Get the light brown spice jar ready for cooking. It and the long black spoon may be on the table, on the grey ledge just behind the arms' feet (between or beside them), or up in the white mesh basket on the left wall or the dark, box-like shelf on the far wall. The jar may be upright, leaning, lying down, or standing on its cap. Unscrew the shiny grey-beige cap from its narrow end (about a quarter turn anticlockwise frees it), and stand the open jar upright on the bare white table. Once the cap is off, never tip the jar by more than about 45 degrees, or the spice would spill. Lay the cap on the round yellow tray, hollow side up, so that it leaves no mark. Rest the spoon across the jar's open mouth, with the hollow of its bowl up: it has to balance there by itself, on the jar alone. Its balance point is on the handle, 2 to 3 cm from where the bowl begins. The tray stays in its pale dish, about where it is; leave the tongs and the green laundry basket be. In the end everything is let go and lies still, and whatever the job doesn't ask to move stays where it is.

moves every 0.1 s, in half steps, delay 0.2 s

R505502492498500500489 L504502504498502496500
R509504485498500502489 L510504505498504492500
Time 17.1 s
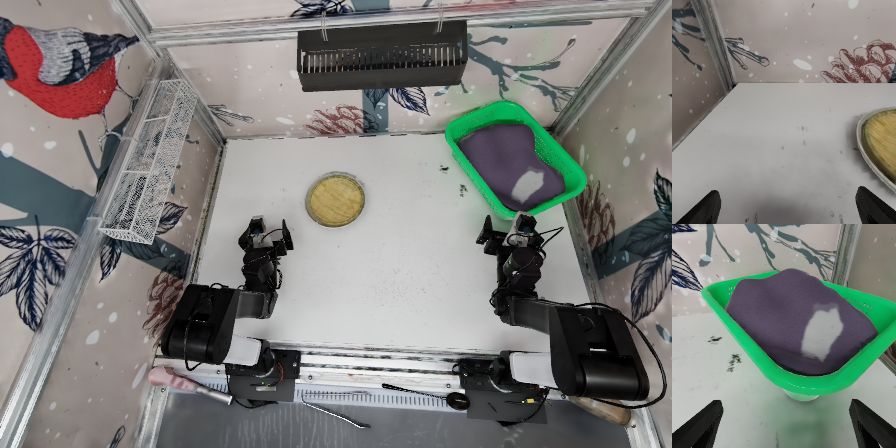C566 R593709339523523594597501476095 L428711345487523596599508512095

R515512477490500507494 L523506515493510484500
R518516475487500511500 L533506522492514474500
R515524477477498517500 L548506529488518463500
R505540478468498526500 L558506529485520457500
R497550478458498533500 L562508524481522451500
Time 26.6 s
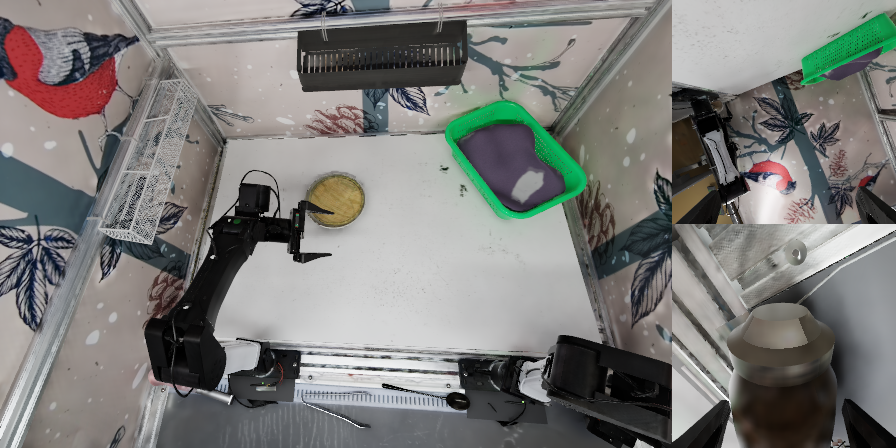C566 R626730231503598518449517416084 L479679321593536503511464593095

R498500500500500500477
R500500500500500500485
R498500500500500500485
R498500500500500500485
hold
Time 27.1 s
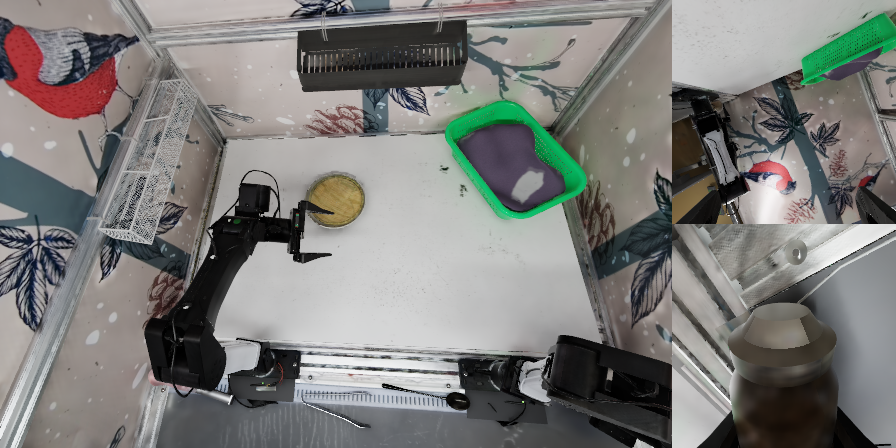C566 R626730231503598518449517416057 L479679321593536503511464593095

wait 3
R498492498498502496490 L502500500500500500477
R496482498498504492490 L502498500500500500477
R494460496495508484490 L504496498498500498488
R496438496495512476490 L506494496
R501432510500510472490 L510490493496502498500
R502438528506506472490 L511488489496504498500
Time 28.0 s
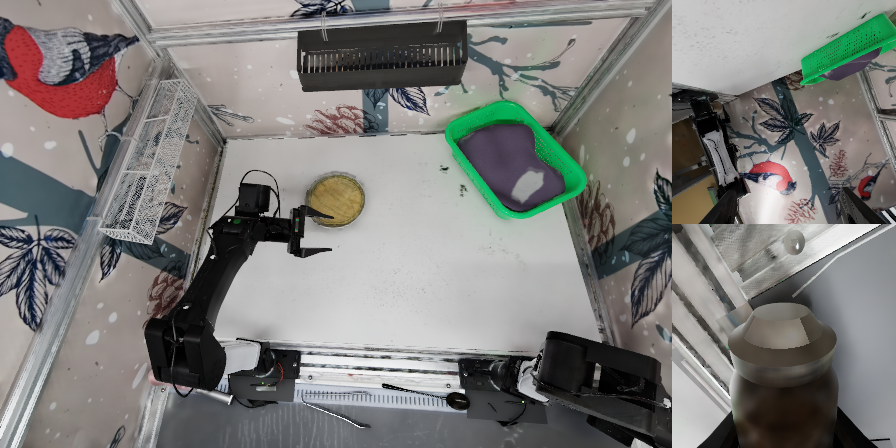C566 R625728231507598516449517416057 L479679322593536503511464593072

R508464562521492477490 L511484489494504496500
R513482585531484478490 L511480489494504496500
R517490573527486484490 L509480491494504496500
R521490577531482484490 L511476491496504496500
R527488580531480480490 L511476491494504496500
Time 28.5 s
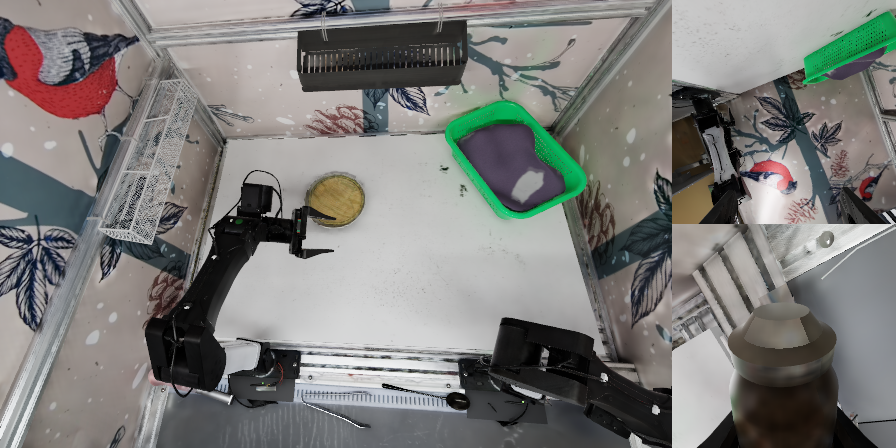C566 R623722238518596520455526415057 L481679321593536502512465593072

R527486577529482480490 L509478491494504496500
R521486583533478480490 L509476491494504494500
R521482589537478480490 L511478491494504494500
R521480577533480482490 L511478491494504494500
R513478583537478482490 L513476491494504494500
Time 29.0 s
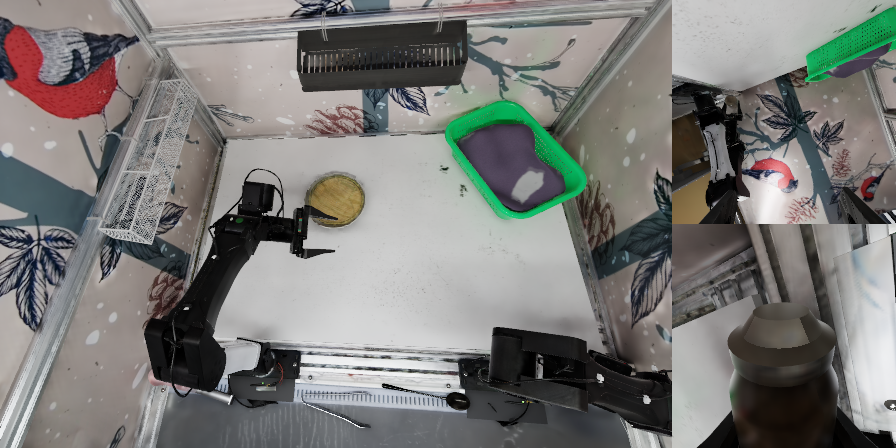C566 R623724251517592536469540414057 L482677320593536500513466593072

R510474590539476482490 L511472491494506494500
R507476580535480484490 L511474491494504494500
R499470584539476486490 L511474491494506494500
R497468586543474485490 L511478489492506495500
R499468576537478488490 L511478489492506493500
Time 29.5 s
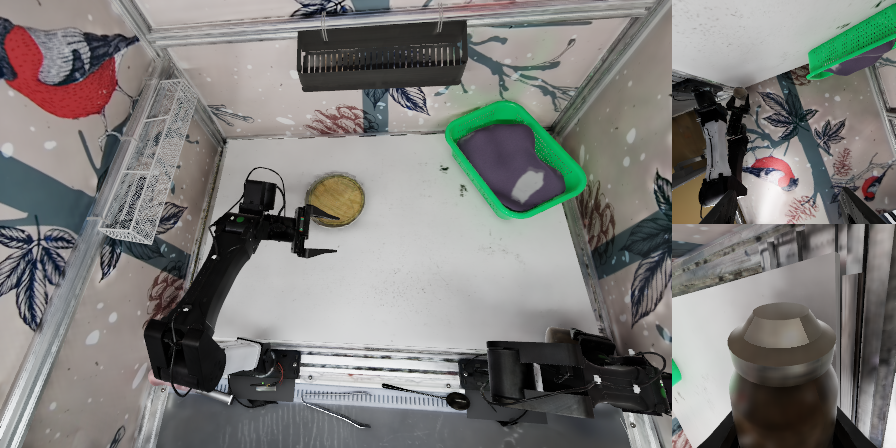C566 R620725265512585552484553417057 L483676319593536499514467593072

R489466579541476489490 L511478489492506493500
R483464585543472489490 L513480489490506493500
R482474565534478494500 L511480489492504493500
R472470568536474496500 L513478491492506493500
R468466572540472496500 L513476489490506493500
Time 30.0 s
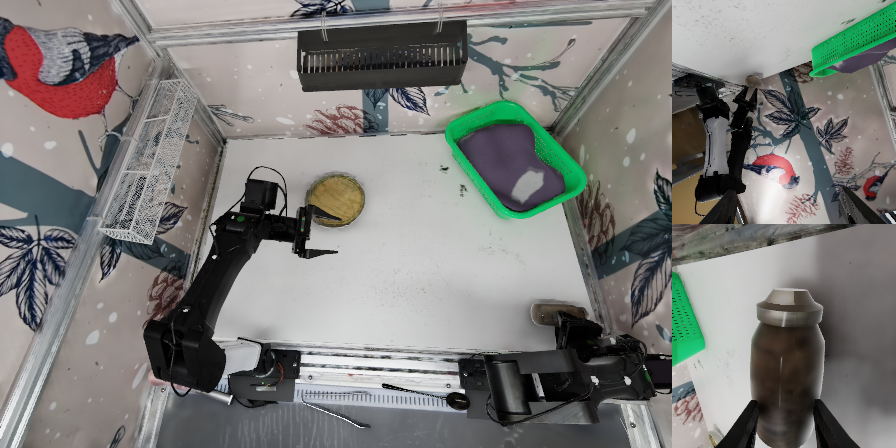C566 R615724278504574567500567426042 L484674318594535497515468594072

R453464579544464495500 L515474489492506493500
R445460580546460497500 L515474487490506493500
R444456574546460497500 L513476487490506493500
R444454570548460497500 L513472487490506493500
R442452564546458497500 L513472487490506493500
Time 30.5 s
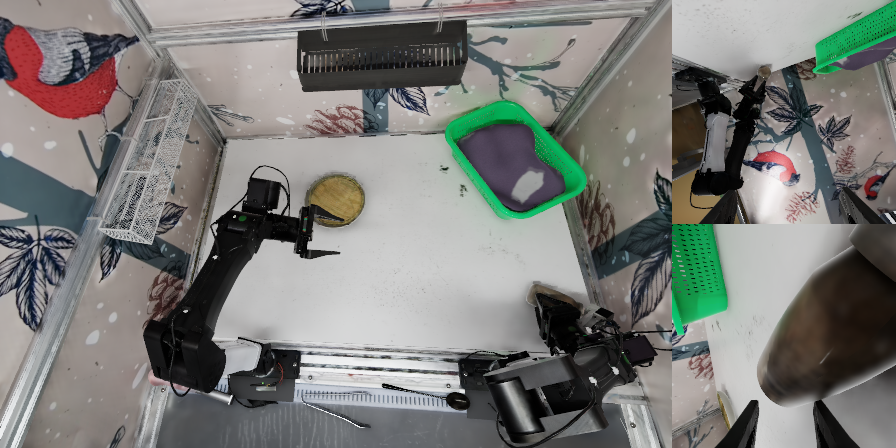C566 R604723289487562578516579440042 L486673317594534494517470594072

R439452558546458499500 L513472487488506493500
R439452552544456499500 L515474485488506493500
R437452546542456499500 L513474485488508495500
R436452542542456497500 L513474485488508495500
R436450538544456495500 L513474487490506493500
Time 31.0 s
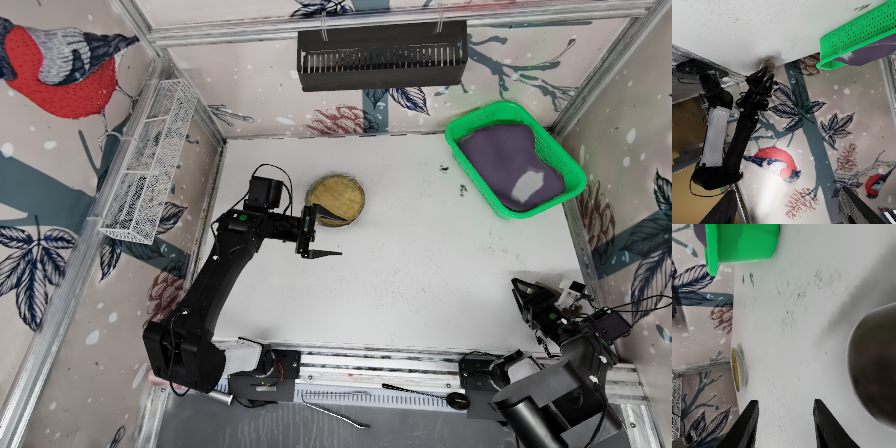C566 R590719299464545582530588464042 L487670315594533492518472594072

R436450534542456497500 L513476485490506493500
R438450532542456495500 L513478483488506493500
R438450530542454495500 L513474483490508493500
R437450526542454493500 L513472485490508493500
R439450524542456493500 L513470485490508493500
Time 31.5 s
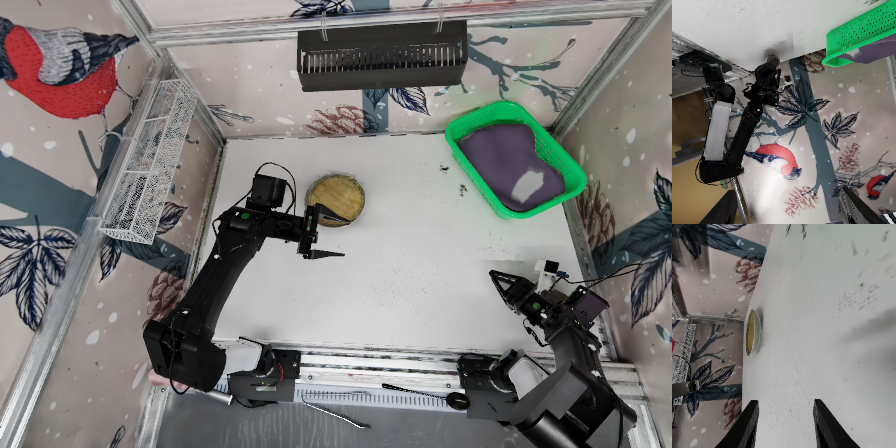C566 R576714304442532575540591492042 L489668314594533489520476595072

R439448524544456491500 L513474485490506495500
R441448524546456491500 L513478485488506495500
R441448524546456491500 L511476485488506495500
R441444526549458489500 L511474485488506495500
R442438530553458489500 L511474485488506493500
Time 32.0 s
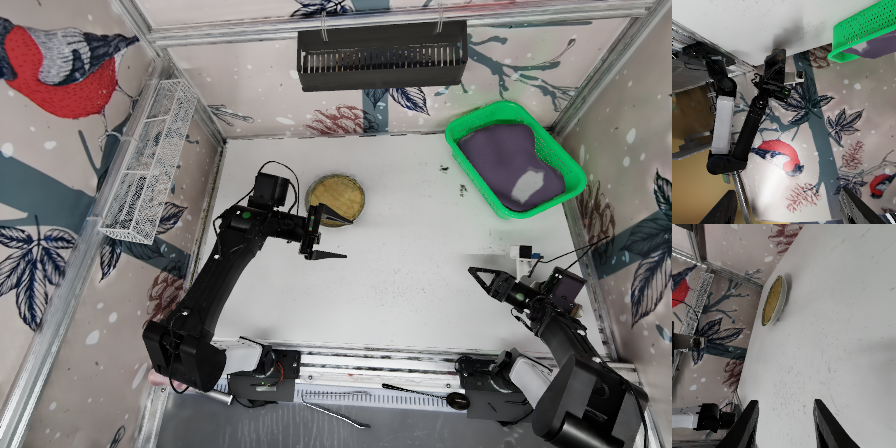C566 R563711306423524560543588520042 L490666312594532486522477595072

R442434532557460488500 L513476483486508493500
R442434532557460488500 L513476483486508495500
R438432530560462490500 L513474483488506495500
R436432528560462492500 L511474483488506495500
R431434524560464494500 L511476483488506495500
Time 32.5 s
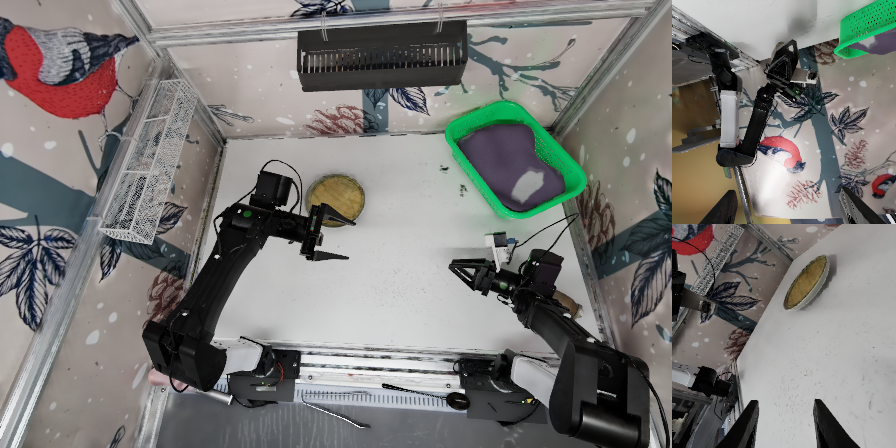C566 R550706309411518543540577550042 L492664310594531483524479595072

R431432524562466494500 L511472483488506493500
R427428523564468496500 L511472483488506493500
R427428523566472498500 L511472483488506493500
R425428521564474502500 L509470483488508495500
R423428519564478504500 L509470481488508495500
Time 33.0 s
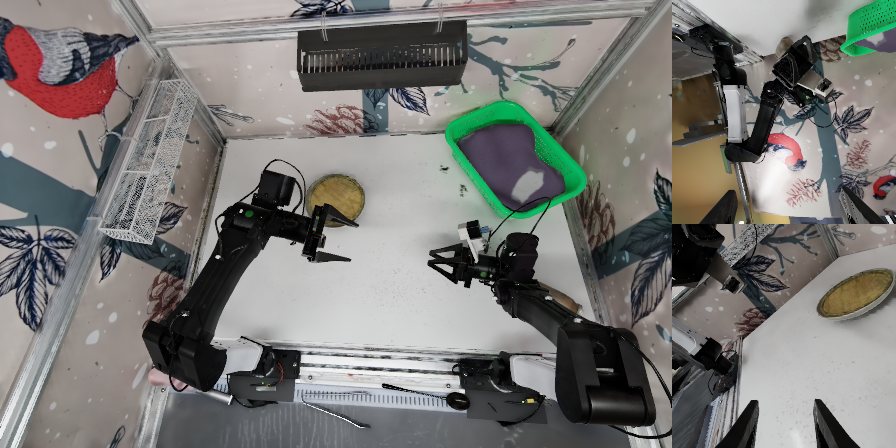C566 R535698310404512525527558577042 L493662309593530480526482595072

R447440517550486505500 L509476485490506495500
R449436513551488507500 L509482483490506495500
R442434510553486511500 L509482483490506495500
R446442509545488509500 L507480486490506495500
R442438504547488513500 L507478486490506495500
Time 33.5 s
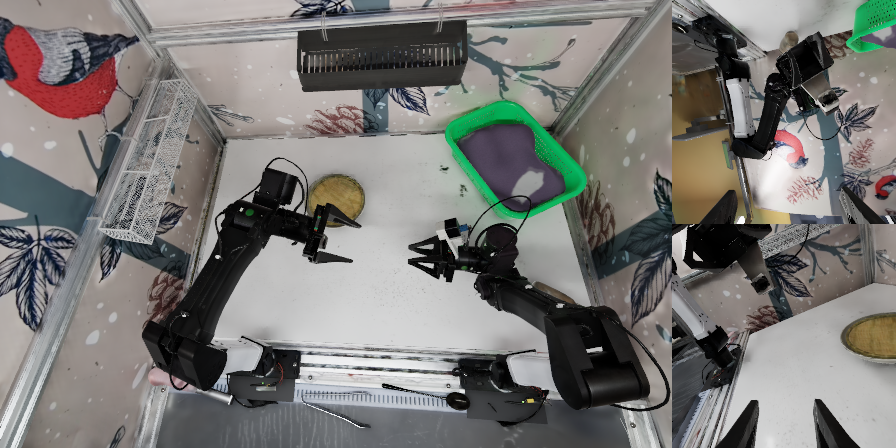C566 R522691310401505512513535593042 L494660307593529478527484595072

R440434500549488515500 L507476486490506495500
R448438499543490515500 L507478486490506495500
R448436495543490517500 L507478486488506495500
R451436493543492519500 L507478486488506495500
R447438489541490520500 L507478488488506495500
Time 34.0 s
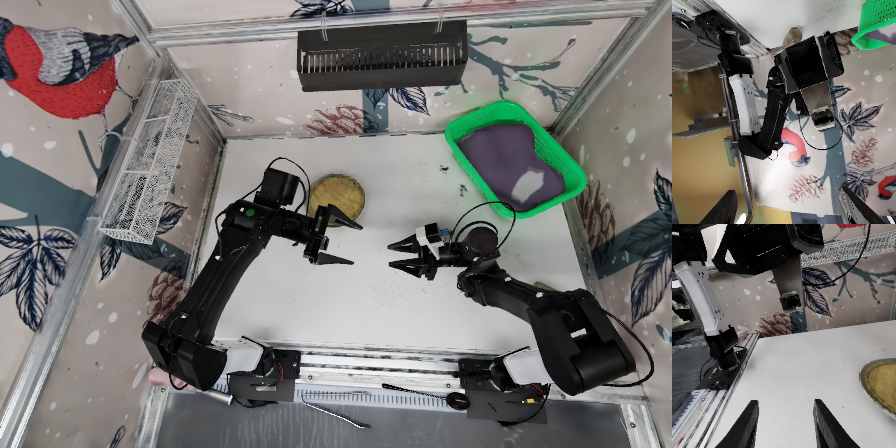C566 R510685308400498501501515599042 L495658306593528476529485595072

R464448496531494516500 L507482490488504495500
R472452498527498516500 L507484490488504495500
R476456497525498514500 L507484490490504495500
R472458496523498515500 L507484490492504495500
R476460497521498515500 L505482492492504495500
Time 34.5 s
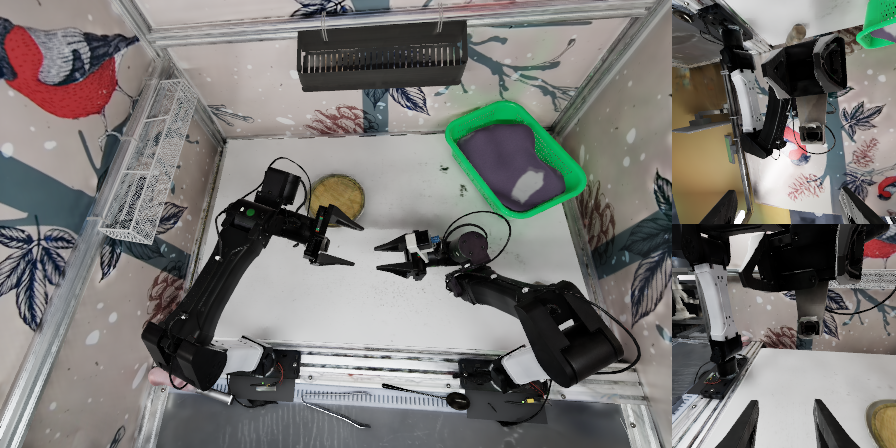C566 R503679304401492493493499600042 L496657305593528475530488595072

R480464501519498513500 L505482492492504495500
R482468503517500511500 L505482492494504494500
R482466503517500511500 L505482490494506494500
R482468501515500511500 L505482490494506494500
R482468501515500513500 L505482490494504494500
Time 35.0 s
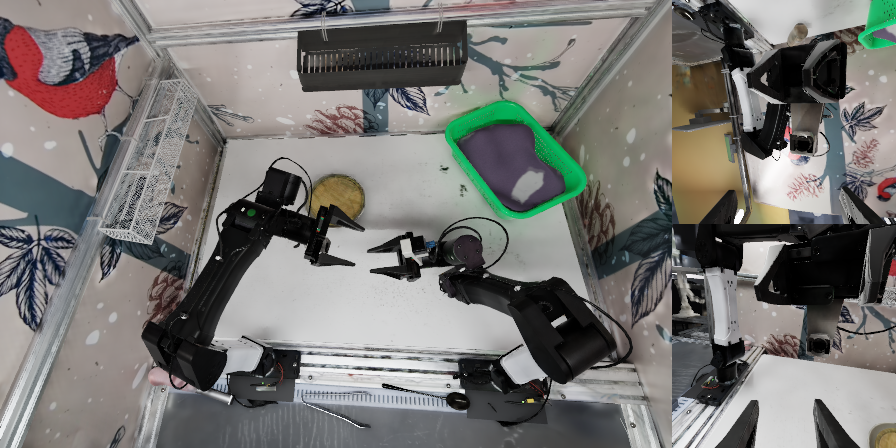C566 R499676302401488489490491599042 L496657304593528474530489595072

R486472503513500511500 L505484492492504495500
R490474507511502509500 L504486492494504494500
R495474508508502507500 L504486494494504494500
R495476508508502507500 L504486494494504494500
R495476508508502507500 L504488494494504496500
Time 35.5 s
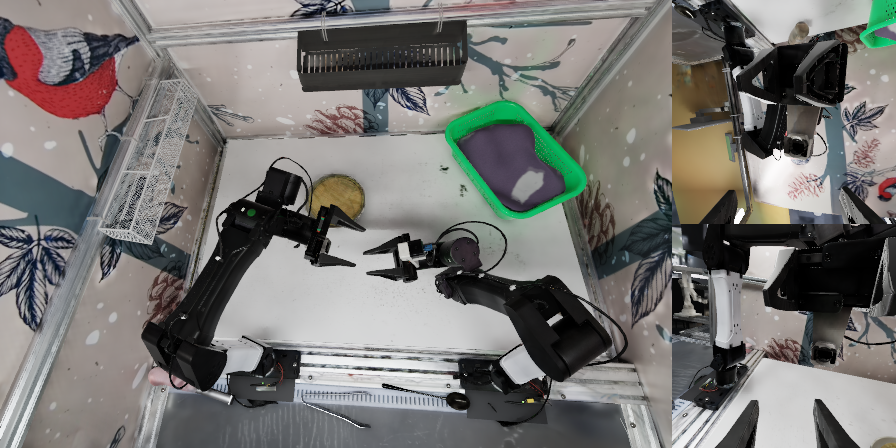C566 R497675300402486487489487599042 L496656304593527474530489595072

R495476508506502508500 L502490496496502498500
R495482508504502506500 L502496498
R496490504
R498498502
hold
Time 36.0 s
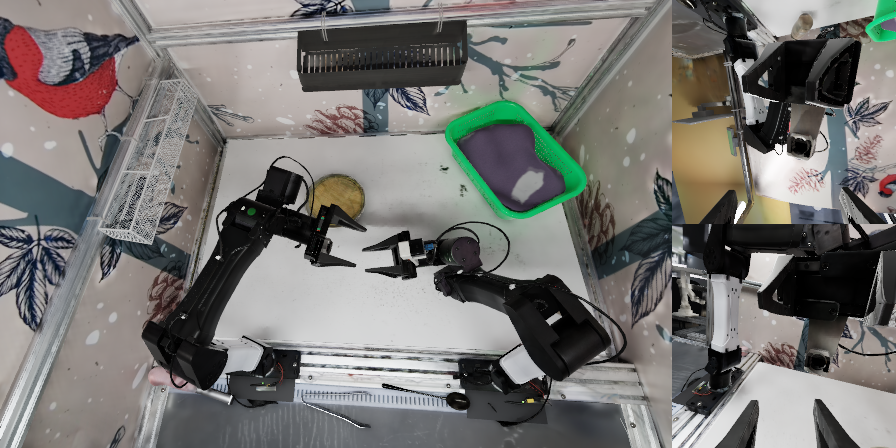C566 R497672301402484487490482598042 L497654303593525472532490594072

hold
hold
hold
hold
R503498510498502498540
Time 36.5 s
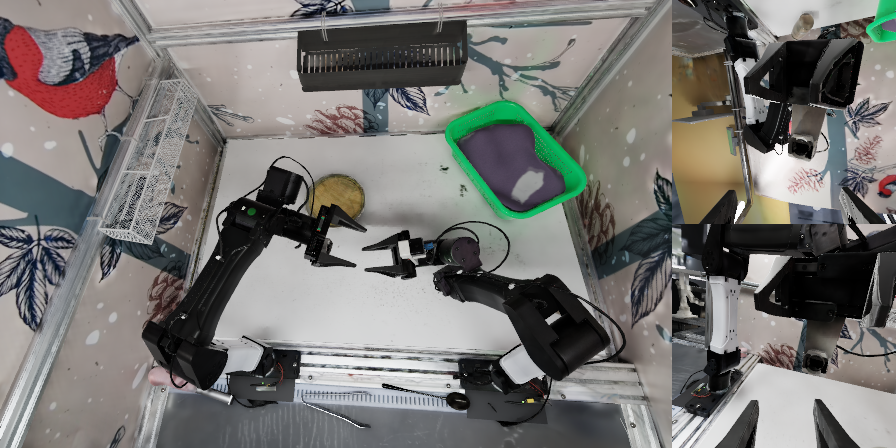C566 R497672302402483488491483598042 L497654303593525471532491594072

R507494518494506498540
R519484541486514497527
R530474560478520497507
R543462576472528498500
R551452577470530500500
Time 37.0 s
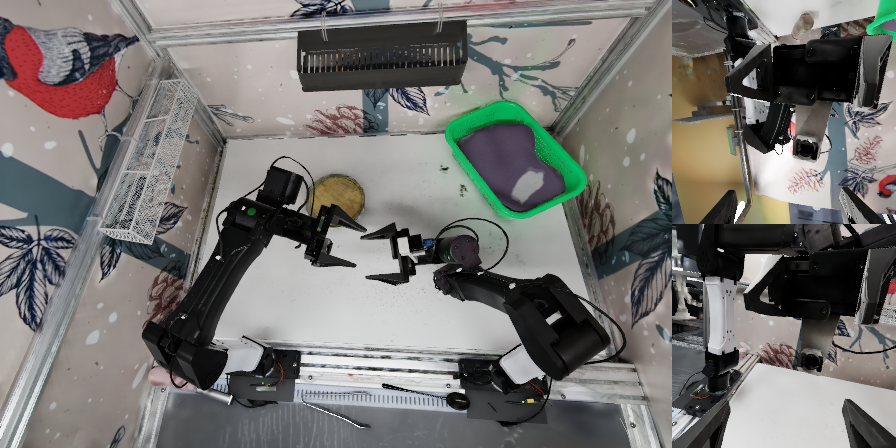C566 R497671304402484491493487599086 L497654303593525471532491594072

R546456563472526500500
R548460561470526500500
R552462561468526500500
R551464555470524500500
R557460555470526502500
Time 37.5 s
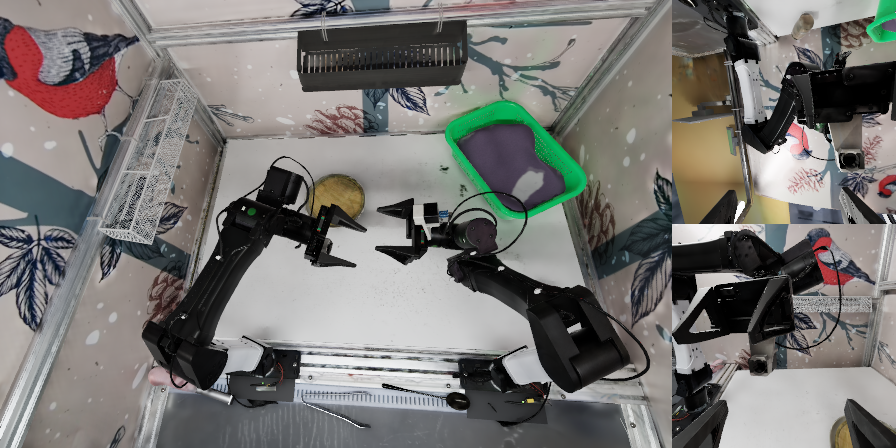C566 R505664318402484511510503599088 L497654303593525471532491594072

R561460552470528502500
R557464545472526504500
R563462542472526504500
R569464542470528506500
R562468534474524506500
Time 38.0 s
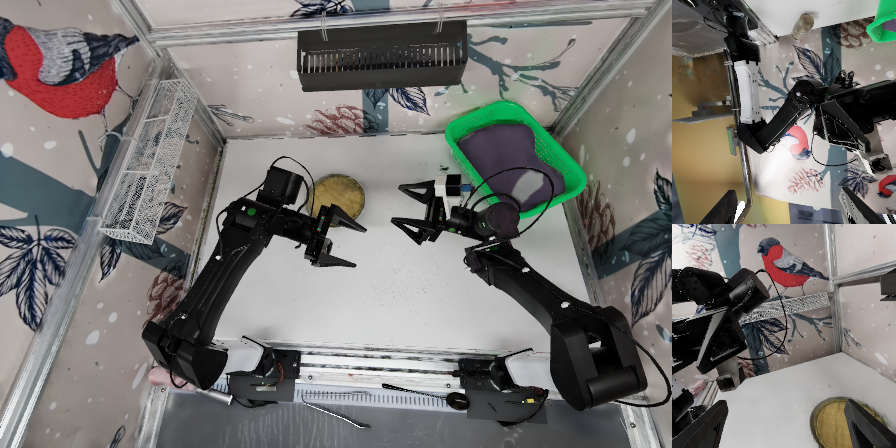C566 R516657329406486530527520594088 L497654303593525471532491594072

R568466532472526506500
R572466530470528508500
R564470524476524505500
R569470520474526508500
R575474519473528510500
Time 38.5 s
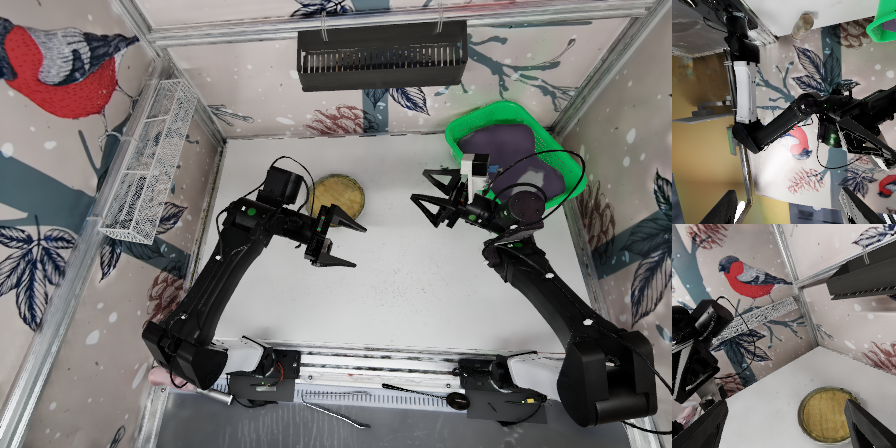C566 R528652338413490549542537583088 L497654303593525471532491594072

R565478514476524507500
R571476512477526509500
R575478509473528510500
R560482504479522509500
R568484502477526509500
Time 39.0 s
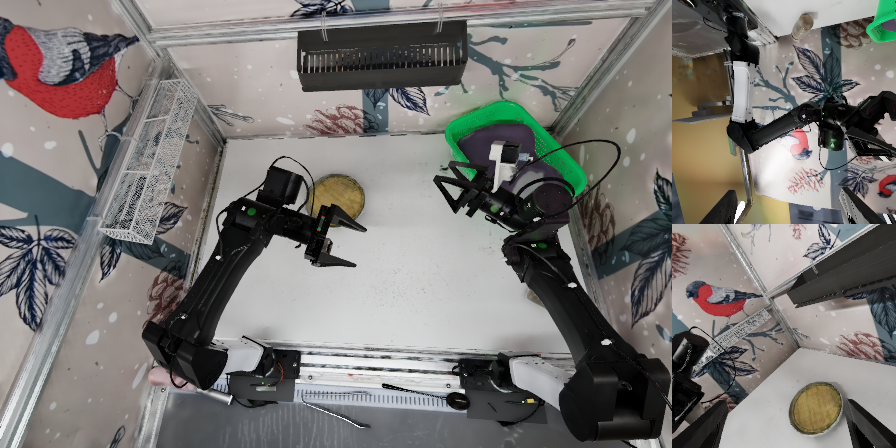C566 R541650343423495564553552567088 L497654303593525472532491594072

R574490499475528512500
R588494499471534514500
R596492496469538514500
R592500492469536516500
R589506488467536516500
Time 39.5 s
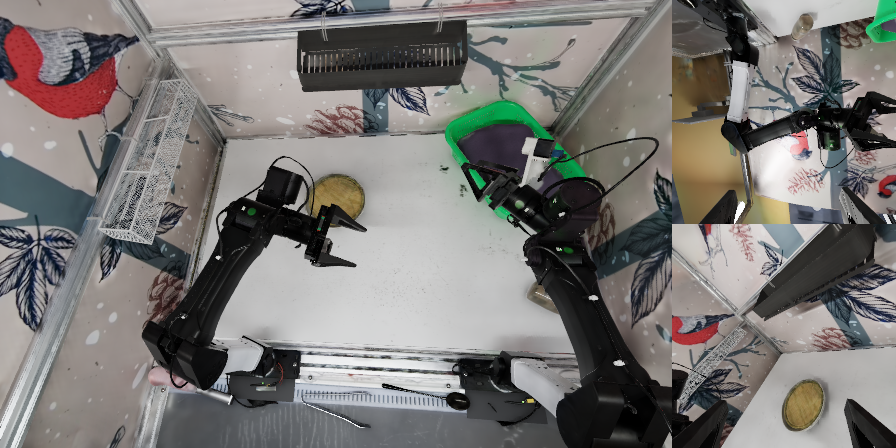C566 R556649345438503578560567544088 L497655303593525472531491594072

R587518485465536518500
R585524481465536518500
R583526477467536518500
R582528473467536518500
R580532469469536518500
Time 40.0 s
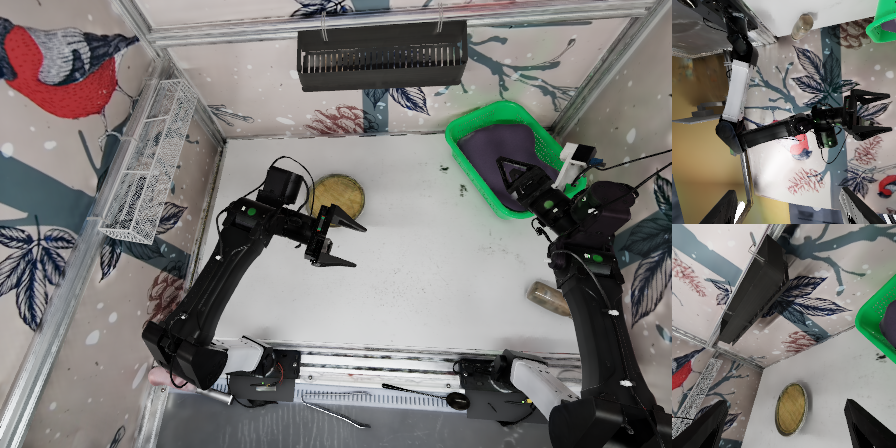C566 R574654345459517589559580512088 L497655303593525472531491594072

R578534465469534518500
R572538462469534518500
R570540460469534518500
R544522467479522511500
R544524465481522511500
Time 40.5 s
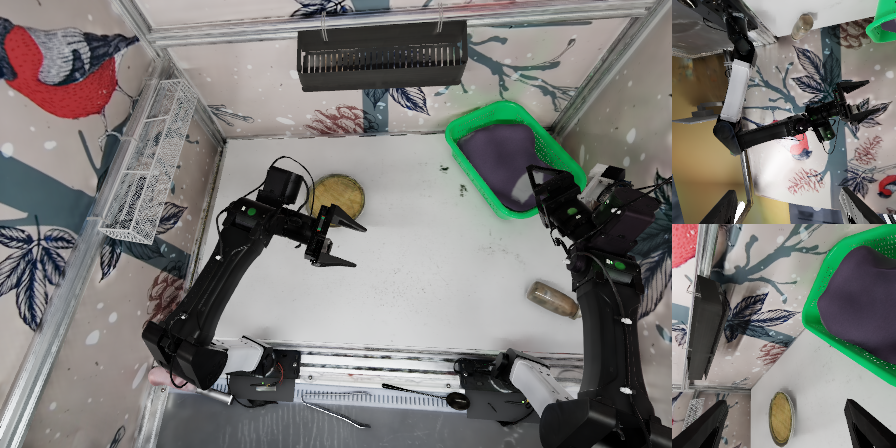C566 R591664341478535591547585479088 L497655303593525472531491594072

R546526461479524511500
R538520468485520509500
R540526463481522511500
R542532459479524513500
R534524464483520511500
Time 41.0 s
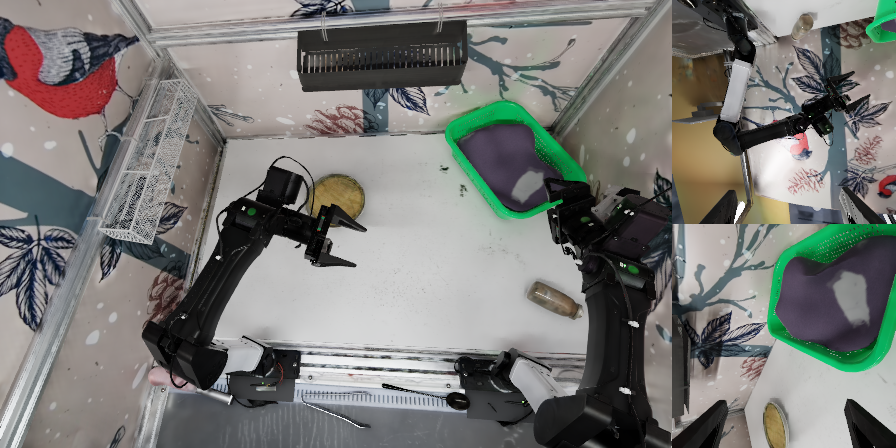C566 R601672336490549587535583457088 L497655303593525472531491594072

R536532460481522511500
R537540456477524513500
R532534462481520511500
R531544456477522515500
R531550450473524518500
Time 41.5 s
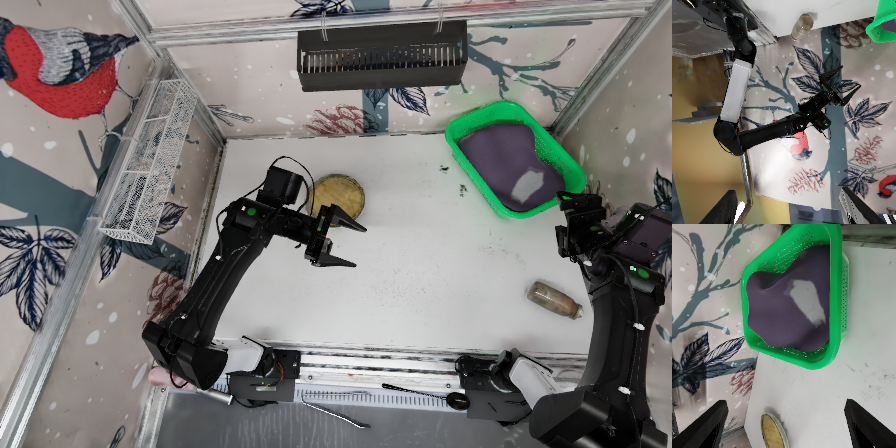C566 R608679329499560580520578441088 L497655303593525472531491594072

R525542456479520515500
R523548450475520516500
R523552445473522518500
R517544451477518515500
R517550443475520518500
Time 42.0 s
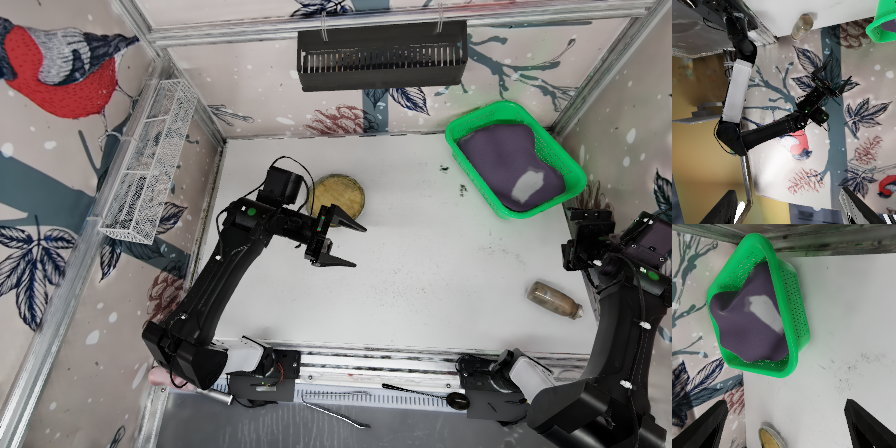C566 R614688322504571570504570428088 L497655303593525472531491594072

R512554437471522520500
R509548445477518517500
R504554438471520520500
R502560430469522522500
R500552438473518520500
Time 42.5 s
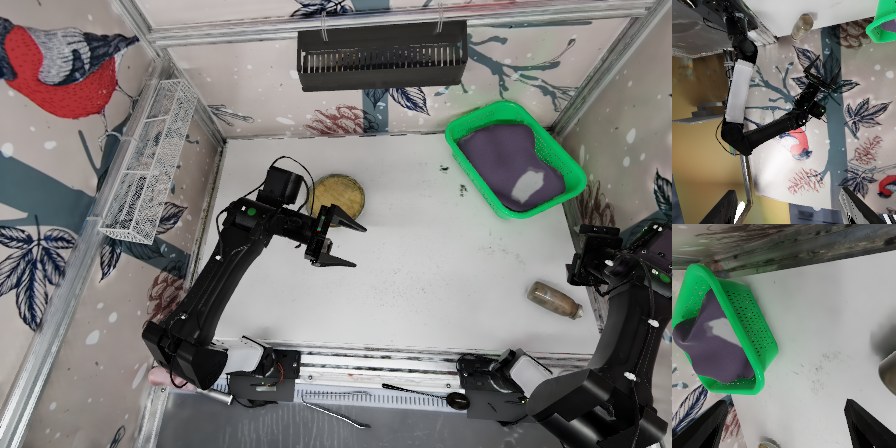C566 R619695313507582557487558419088 L497655303593525472531491594072

R496556430469520522500
R491558422467522524500
R488550435473518522500
R484550431473518524500
R480544435473518524500
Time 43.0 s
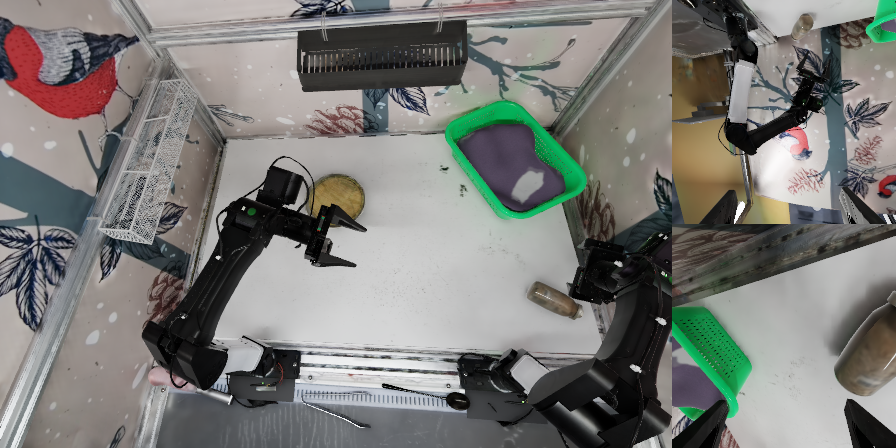C566 R622703303506590543471542414088 L497655303593525472531491594072

R482542433473518524500
R481534447479512519500
R477530451481510517500
R475526453483510517500
R477526453483510517500
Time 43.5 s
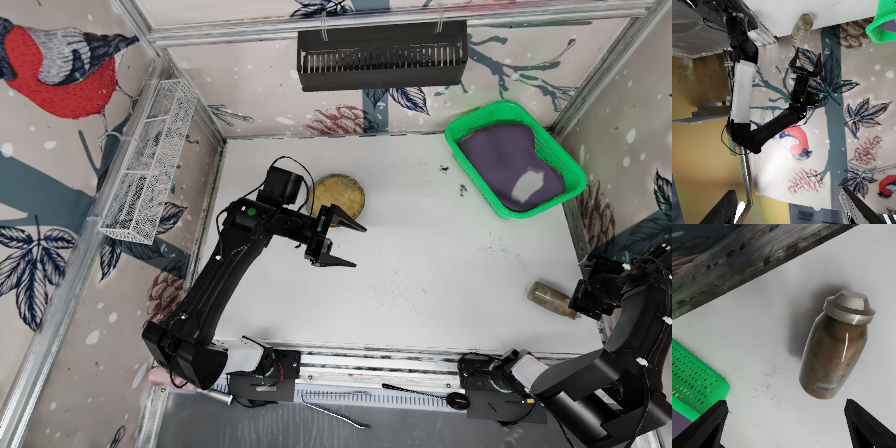C566 R622709295501595531458528414088 L497655303593525472531491594072

R477526457483508517500
R478524461485508515500
R476520465487506515500
R476518465489506515500
R476518463487506515500
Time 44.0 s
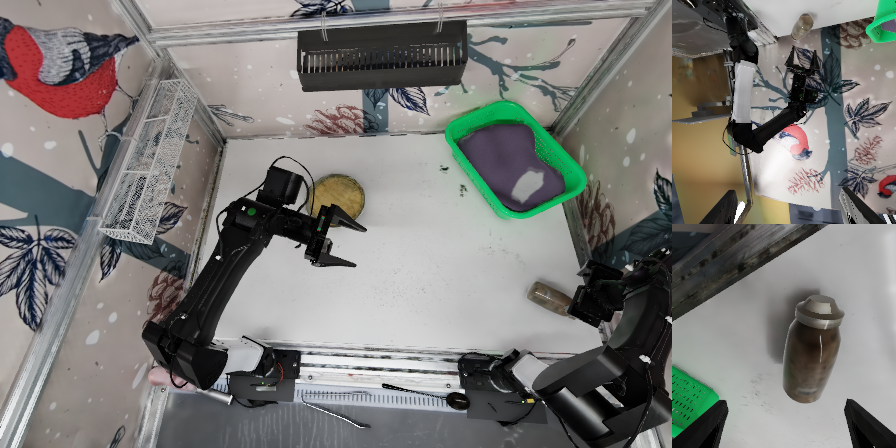C566 R621711290498597524453521414088 L497655303593525472531491594072

R476518465489506515500
R478516469491504513500
R478514473493504512500
R479512477493502510500
R479512479493502510500
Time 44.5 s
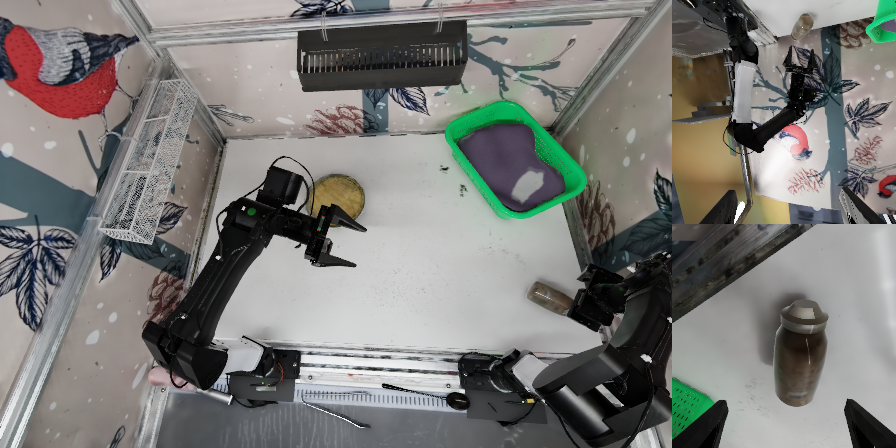C566 R621712288497598521450517415088 L497655303593525472531491594072

R479512481493500510500
R479512481495500510500
R481510485495500508500
R487506489498500506500
R494500496
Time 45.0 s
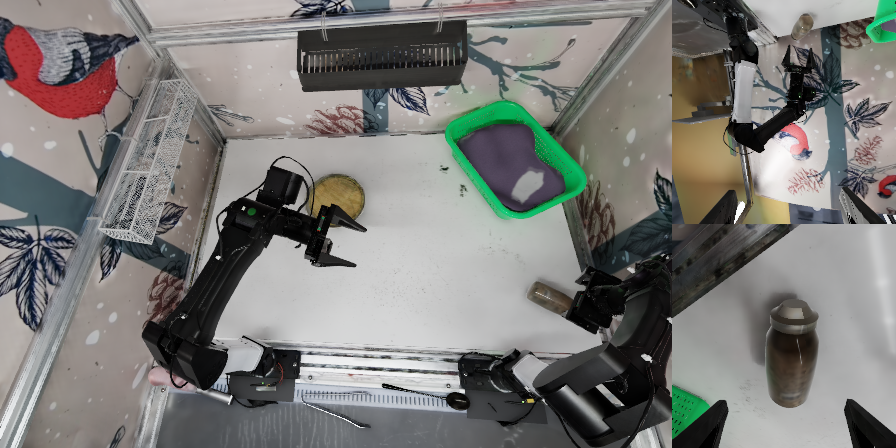C566 R620714286495598519449514415088 L497655303593525472531491594072

hold
R498498502
R498498504
hold
hold
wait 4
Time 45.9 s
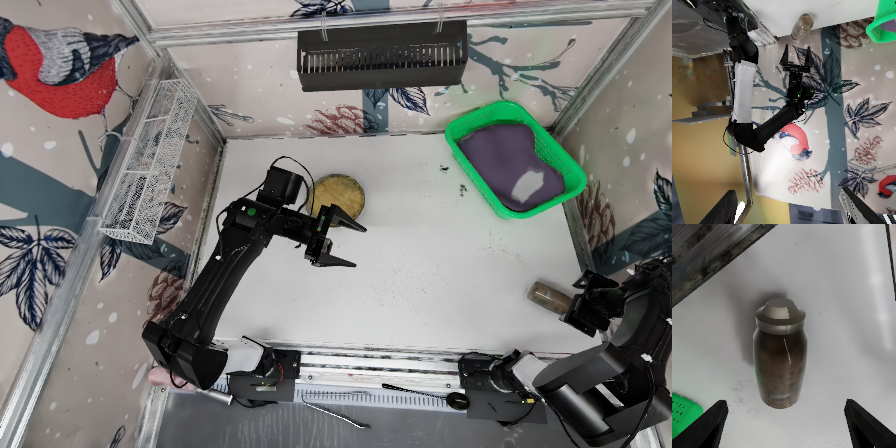C566 R618714285492598518448511415088 L497655303593525472531491594072

R500504504
R500510506
R499528510
R499540516500502498500
R499552522
R502552526
R505548524500506498500
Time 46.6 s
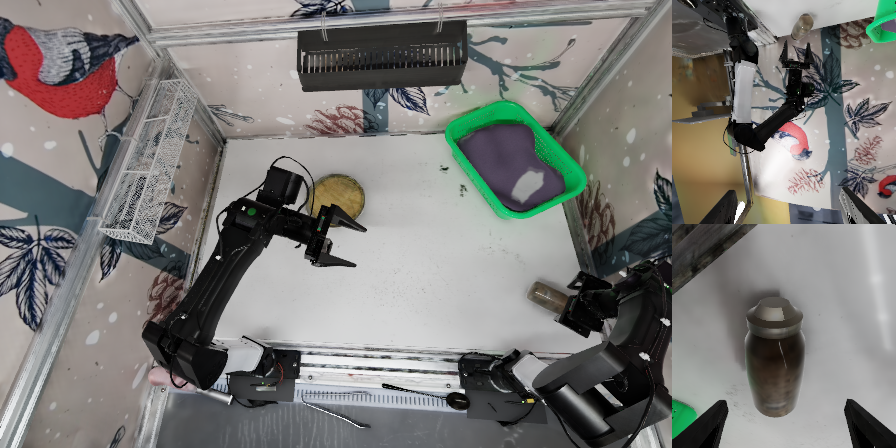C566 R617718285492598517449511414088 L497655303593525472531491594072

R509532519500506496500
R511526517500506496500
R509526515500506496500
R505528514
R503528510
